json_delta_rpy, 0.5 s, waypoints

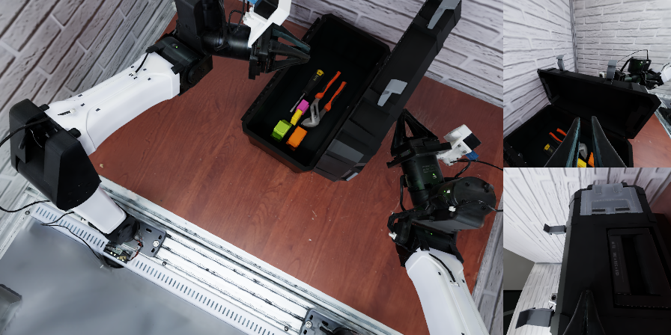R 460 -162 265, 81 58 -1, -1 0 -100, 0. L 457 61 324, 30 -95 -6, -95 -30 2, 14. Camera 143 3 754, 20 10 -97, 44 -90 -1

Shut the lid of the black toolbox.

{"right": {"position": {"x": 9.5, "y": 76.0, "z": 12.0}, "rotation": {"roll": -0.1, "pitch": 0.5, "yaw": 0.8}}, "left": {"position": {"x": 0.5, "y": -0.1, "z": -1.6}, "rotation": {"roll": 0.2, "pitch": 0.3, "yaw": -0.2}}}
